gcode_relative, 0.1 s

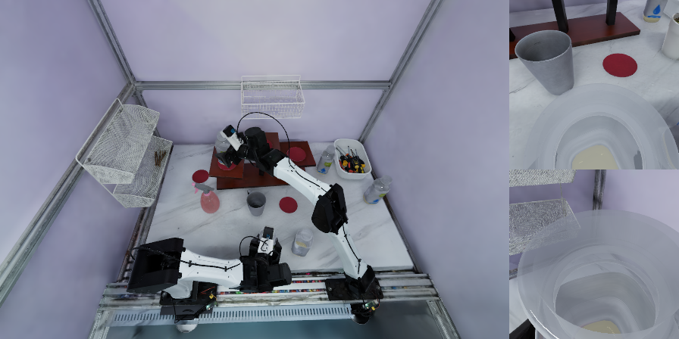R 485 176 266, 53 80 -30, 85 -53 8, 91. L 155 14 112, 86 -23 -46, -26 -97 -1, 62. Camera -117 74 883, 62 -2 -79, -3 -100 1

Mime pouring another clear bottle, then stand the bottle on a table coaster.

T1 G91 G1 X-1.2 Y-0.6 Z0.6 A0.0 B0.0 C0.0 S91.6
T2 G91 G1 X0.0 Y0.0 Z0.0 A0.0 B0.0 C0.0 S21.5
